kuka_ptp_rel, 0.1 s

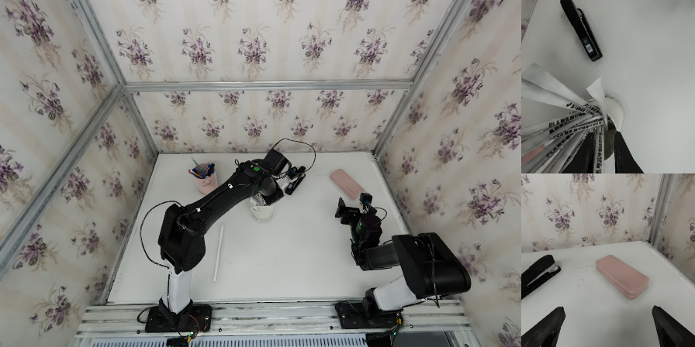R joints 3 89 12 66 11 4, 364 -314 118, 98 -13 -17, -14 -99 -4, 84. L joints -41 113 104 -54 -2 23, 372 -6 176, 38 -27 -88, -85 -47 -22, 18. Camera -126 51 877, 65 -1 -76, -2 -100 0

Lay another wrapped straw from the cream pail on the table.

L: PTP_REL {A1 -0.07, A2 -0.06, A3 -0.09, A4 -0.04, A5 -0.11, A6 0.04}
L: GRIP(17.3)
